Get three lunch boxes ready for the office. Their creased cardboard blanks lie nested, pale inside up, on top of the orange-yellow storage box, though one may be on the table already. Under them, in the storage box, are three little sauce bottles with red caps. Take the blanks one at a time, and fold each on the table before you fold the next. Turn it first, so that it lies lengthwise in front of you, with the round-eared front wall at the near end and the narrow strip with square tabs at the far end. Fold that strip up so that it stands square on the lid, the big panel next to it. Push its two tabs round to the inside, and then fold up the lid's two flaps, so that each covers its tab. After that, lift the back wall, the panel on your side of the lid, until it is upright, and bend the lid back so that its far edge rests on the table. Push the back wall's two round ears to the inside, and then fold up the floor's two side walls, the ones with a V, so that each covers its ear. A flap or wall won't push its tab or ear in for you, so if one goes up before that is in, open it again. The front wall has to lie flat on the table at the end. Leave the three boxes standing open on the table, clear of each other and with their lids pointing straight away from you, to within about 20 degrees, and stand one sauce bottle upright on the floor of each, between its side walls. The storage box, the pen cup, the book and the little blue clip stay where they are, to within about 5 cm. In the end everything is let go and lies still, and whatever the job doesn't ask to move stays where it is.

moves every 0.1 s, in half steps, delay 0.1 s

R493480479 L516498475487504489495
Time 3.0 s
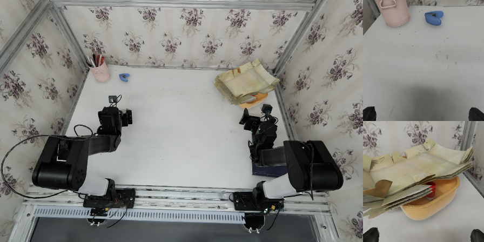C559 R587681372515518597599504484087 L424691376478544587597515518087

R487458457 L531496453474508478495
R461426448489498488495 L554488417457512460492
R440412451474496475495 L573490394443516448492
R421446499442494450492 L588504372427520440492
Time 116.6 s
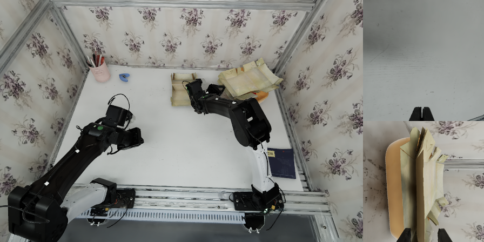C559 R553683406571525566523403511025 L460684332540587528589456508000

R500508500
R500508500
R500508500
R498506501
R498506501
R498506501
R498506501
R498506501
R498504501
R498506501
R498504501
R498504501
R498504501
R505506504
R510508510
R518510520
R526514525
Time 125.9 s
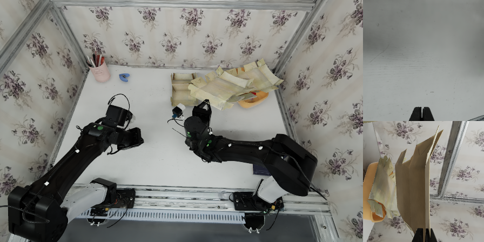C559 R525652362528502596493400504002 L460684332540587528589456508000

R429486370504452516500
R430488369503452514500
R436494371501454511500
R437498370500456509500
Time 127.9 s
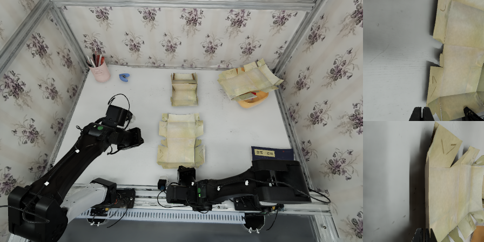C559 R500702313472561574498422563002 L460684332540587528589456508000

R494490497489500504500
R494490497490500503500
R494490497492500502500
R494490497492500502500
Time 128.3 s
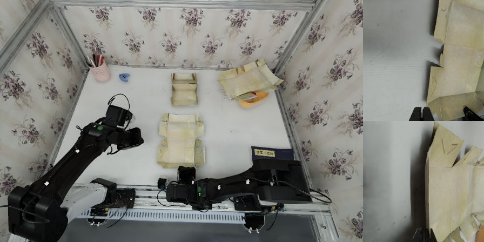C559 R500702313472562573499424565002 L460684332540587528589456508000

R495490499493500504500
R496492498
R498492501
R499494503
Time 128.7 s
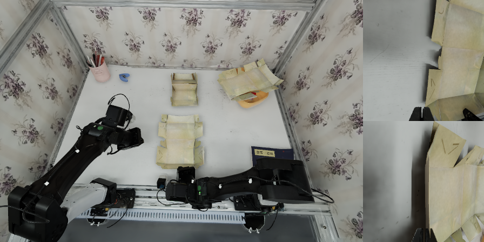C559 R499702312471565570499427568002 L460684332540587528589456508000

R500494504
R500494504
R500494504
R500494504
R500496504
R500496504
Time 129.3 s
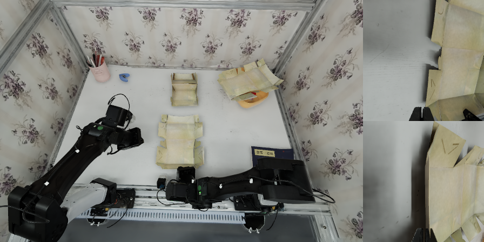C559 R499702312471565570499427568002 L460684332540587528589456508000

R500496504
R500496504
R499498503
hold
hold
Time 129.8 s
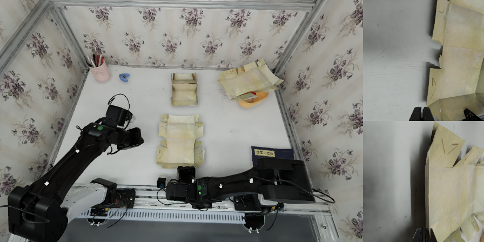C559 R499702312471565570500426568002 L460684332540587528589456508000

hold
hold
R497500499500498500525 L507496508504514500506
R497500499500498500525 L514494517511528499506
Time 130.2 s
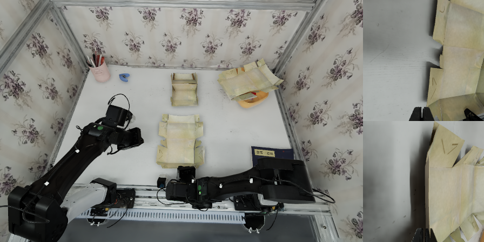C559 R499701312471565571500426567006 L460684332540587528589456508000

R502490487500498500516 L524488530521550500509
R509480476 L534478540530566497507
R520460454 L541468548538578494508
R530448432 L544466549541584495505
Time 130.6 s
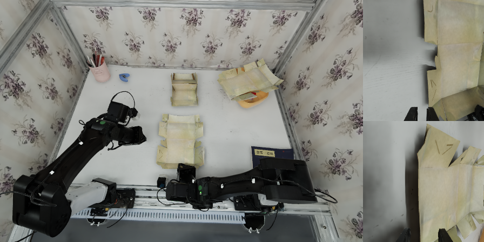C559 R500699311470564571501426567025 L462684335545586524589457488008

R545450474480528514496 L545468546543588494508
R561460527462558531500 L545470543543590494506
R574472569446582542493 L546472541543590494508
R574480573435588551495 L544472537542590492505
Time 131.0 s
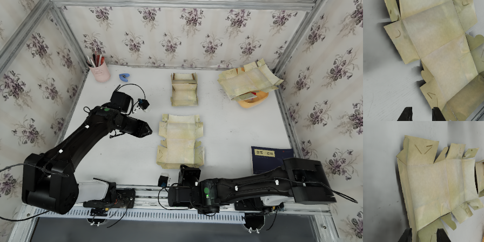C559 R503688310471565570522433571022 L467681343555582519576462447018

R566482559431584557493 L543474531538590494508
R559484551429584561495 L541476527535590494505
R553484548428582564493 L542478525535590494508
R546482545426580565495 L541480520534590495505
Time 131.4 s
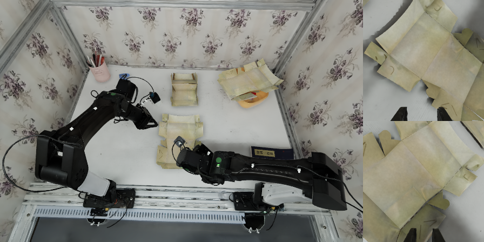C559 R514681325480576562573469561013 L472678352561578510547475415028

R543482543426580568500 L540484518532590496508
R538480538426578568500 L541488520529590495505
R528488541425578570500 L545506527525584495506
R520494546426578572500 L545524534520576495500
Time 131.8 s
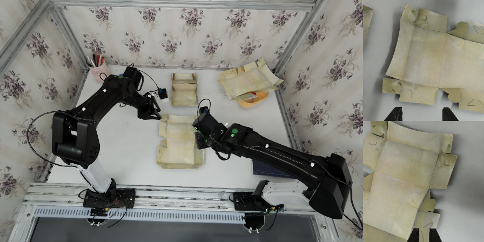C559 R523675339477584549597514521009 L477676362563578500509493401037

R494532533441554554495 L535536526510554494500
R470562520454530536495 L526538517501534495500
R456566500470508520500 L518526504496520493500
R459556500480500514500 L517516502494512494500
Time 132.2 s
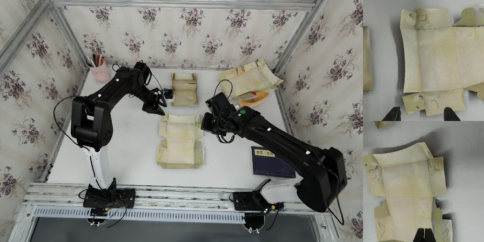C559 R526677348470588537591538484000 L481681371561579492485502401040

R470536496489498509500 L516506496494508494500
R482528492492496507500 L515502489492506493500
R488526486490494503500 L513502486492506493500
R491528484489494501500 L513502486492506493500
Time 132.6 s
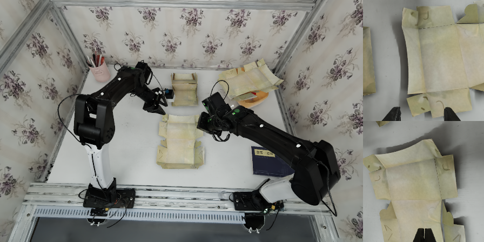C559 R522680349466587536589542481000 L481683372561579492483503402040

R491526484489494501500 L513502486490506494500
R491526484491494500500 L513502486490504494500
R494524485491496500500 L511502487491504496500
R497516490493498499500 L508502486494502497500
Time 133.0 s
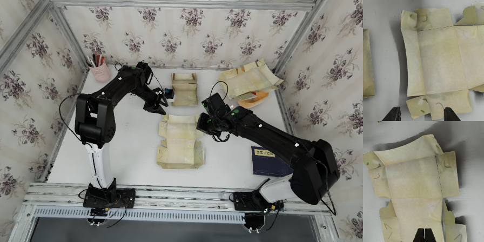C559 R522682348465588533589542481000 L482683372562578490482501402040

R497508495 L507500492
R498502497 L502500496
hold
hold
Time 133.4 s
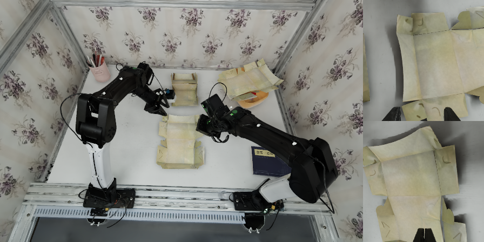C559 R521683347465588531589542481000 L483683371563576487481500402040

hold
R484512509498506501500 L511508507494496501500
R467526519497514502500 L523512512486492503500
R444546534495526503500 L543520524478486506500
R426552551496536505500 L556522530470482508500
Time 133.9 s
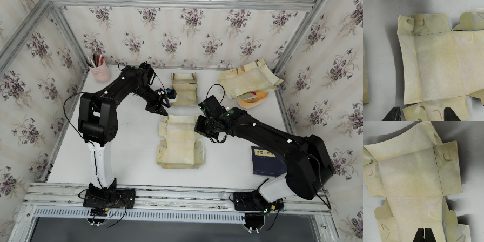C559 R519688347466590529588541477000 L485684372563577486482497402040

R425558559501536506500 L559524531466478508500
R432564559505534509500 L558528529461476508500
R456556548507524508500 L549538521461476508500
R470544540508516507500 L541546516464476509500
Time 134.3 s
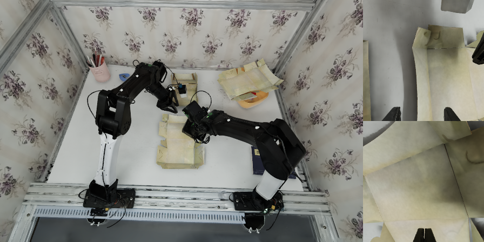C559 R509702351471592528585538463000 L496689378562576480489483402040

R480524534510510506500 L525560504472482507500
R489516525509506504500 L513566499481486506500
R496518516507504501500 L504558500490490503500
R500524509506504499500 L502554503497492502500
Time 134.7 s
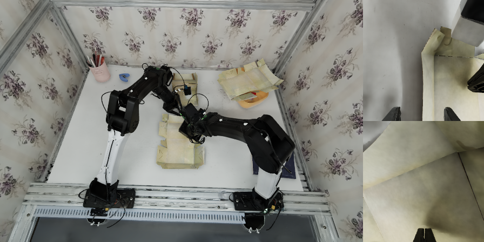C559 R506707355469590531582542460000 L500698378561575473496469405040

R504520507 L505548501
R503514505 L507544501
R504508507 L508532493
R504508507 L507516492
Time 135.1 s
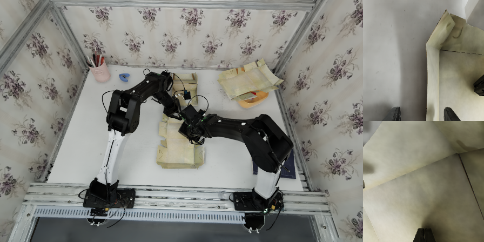C559 R505708355469589532581543460000 L500705376560575473498467406040

R505508504 L505500493
R506508503 L502494487
R506508503 L500486484
R505508501 L498478480
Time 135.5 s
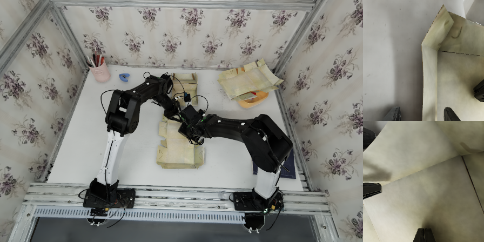C559 R505708356469589533581543460000 L501706374562573473498467406040

R505506501 L495474487505498504495
R505506501 L491468492506498503495
R505506501 L490470494506498503492
R505506501 L492472493508498502492
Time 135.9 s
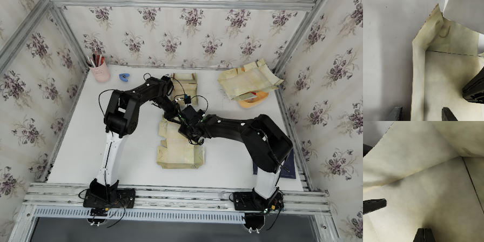C559 R505709356469589534581543460000 L500705371562573471498465406033

R505506501 L499482498526498501492
R505506501 L505490501545498502492
R505506501 L510488510560498500492
R505506501 L513482518569498500492
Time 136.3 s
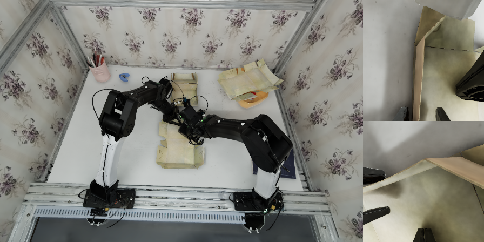C559 R505709356469589534581543460000 L499706368561576478498474403022

R505506501 L512480516550496499492
R505506501 L512478516531496498494
R505506501 L511478515515496498500
R505506501 L507480512511496499500
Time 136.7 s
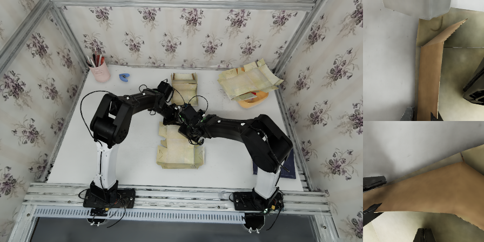C559 R505709356469589534581543460000 L500706368561579494497494400013

R505506501 L502480512511496499495
R505506501 L502480512509496500495
R505506501 L501482511509498500495
R505506501 L500486504504498500495
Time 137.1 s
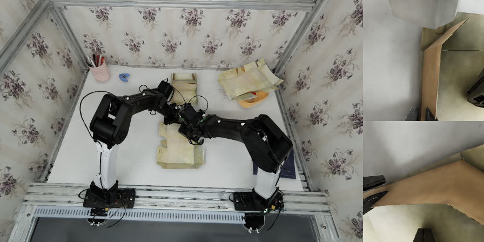C559 R505709356469589534581543460000 L501706370561579497498498400004

R505506501 L500490500
R505506501 L501490497
R505506501 L502490499
R505506501 L502492499
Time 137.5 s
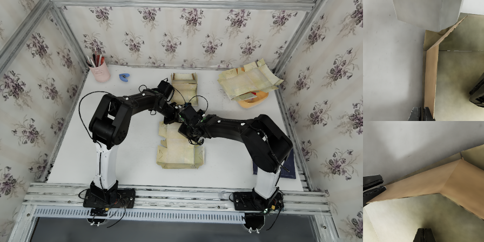C559 R505708356469589534581543460000 L501705370561579499499499400001

R500478496 L502492499499500498506
R497450490 L502492499
R507418492 L502494499
R517388490
R559378503502488508500 L501508502
R595378517506476515500 L499512503
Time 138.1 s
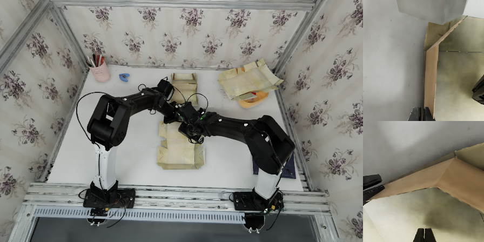C559 R507701355472590533582540460000 L501703369562579499499499400002

R623402538505468518500 L499512503
R623430543503460514500 L500512504
R580468560501460511500 L500512504
R543492579501464511500 L500512504
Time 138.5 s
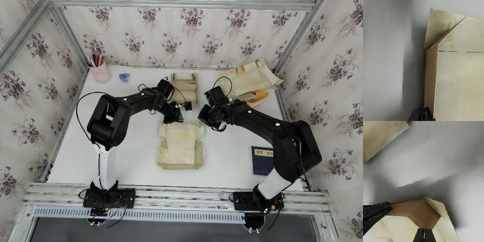C559 R528691365467588535582545464000 L501702369562579499499499400002

R492508555502472512500 L500512504
R462522515502476512500 L499510503
R453508483504482511500 L502504503
R452496481507486512500
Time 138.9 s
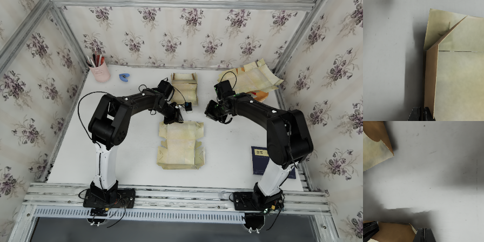C559 R532698373464589529584544469000 L501704369561579498499498400002

R463484491507490512500
R474478499506492510500
R480474502504494511500
R482474501504494511500
